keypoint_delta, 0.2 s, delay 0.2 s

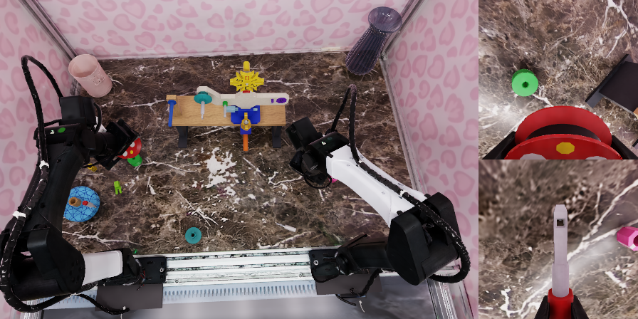R 202 809 264, 11 98 16, 82 0 -57, 18. L -315 743 316, 18 91 36, 66 -39 64, 75. Camera 879, 0 94 34, 100 0 0

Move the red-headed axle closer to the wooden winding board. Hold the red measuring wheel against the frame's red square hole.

R456522478517499492491499506 L546475469493466532530484553
